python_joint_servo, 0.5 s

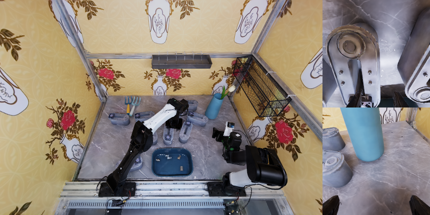R joints -11 83 10 52 -6 5, 337 -351 80, 93 -7 -36, -12 -98 -12, 92. L joints -44 141 138 -88 1 -35, 336 -24 100, -1 0 -100, -16 -99 1, 40. Camera -135 48 886, 64 1 -76, 0 -100 -1
right.servo_j([-0.189, 1.451, 0.172, 0.900, -0.108, 0.094])
right.gripper.move(0.092)
left.servo_j([-0.771, 2.456, 2.407, -1.531, 0.021, -0.610])
left.gripper.move(0.040)

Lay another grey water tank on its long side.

left.servo_j([-0.768, 2.447, 2.405, -1.543, 0.011, -0.610])
left.gripper.move(0.041)
